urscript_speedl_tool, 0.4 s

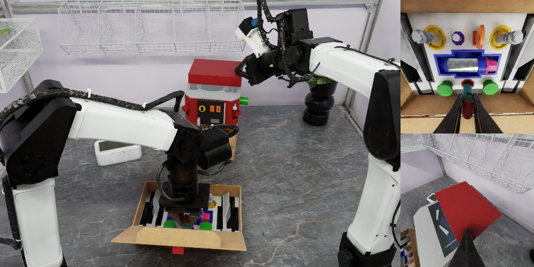R 99 387 814, -64 47 61, 69 0 72, 0. L -32 609 510, 2 100 1, 100 -2 -10, 17. Camera 678, 0 58 81, 100 0 0

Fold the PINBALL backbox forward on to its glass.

speedl(in_tool([0.000, 0.000, 0.000, 0.00, 0.00, 0.00]), a=5) # right
rq_move(255) # right
speedl(in_tool([-0.004, -0.002, 0.003, 0.01, -0.01, 0.00]), a=5) # left
rq_move(253) # left
